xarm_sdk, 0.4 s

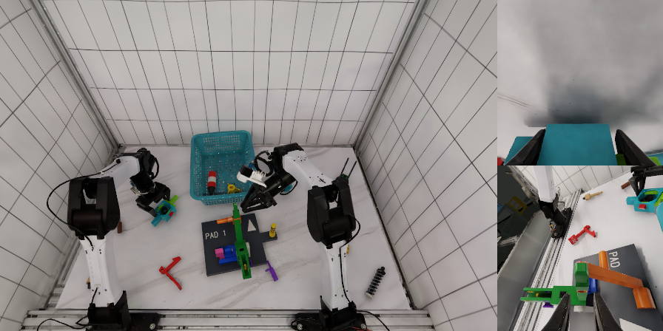R 301 -52 183, -43 79 -43, 84 19 -50, 22. L 390 274 28, -13 -22 -97, 86 -51 0, 64. Camera -123 -60 886, 65 0 -76, 0 -100 0
right.set_servo_cartesian([301.3, -52.5, 182.5, -130.4, -48.5, 61.1])
right.set_gripper_position(201)
left.set_servo_cartesian([390.3, 273.6, 27.9, -179.8, 14.6, 59.4])
left.set_gripper_position(584)

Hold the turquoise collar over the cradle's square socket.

right.set_servo_cartesian([301.4, -52.4, 182.7, -130.4, -48.6, 61.1])
right.set_gripper_position(198)
left.set_servo_cartesian([392.0, 272.0, 18.7, -180.5, 15.7, 60.3])
left.set_gripper_position(420)
